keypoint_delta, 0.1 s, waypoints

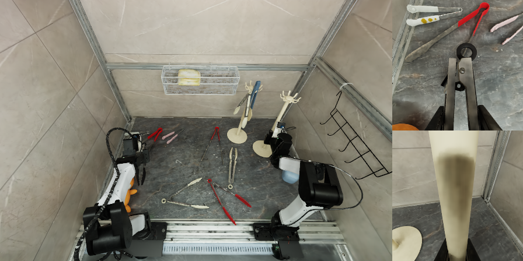R 452 711 591, 21 21 96, 98 -2 -21, 17. L -287 745 448, -10 78 62, 99 0 16, 37. Camera 885, 1 77 64, 100 -1 0

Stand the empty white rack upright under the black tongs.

R495465502512494498478495506 L500500500462501494535500506
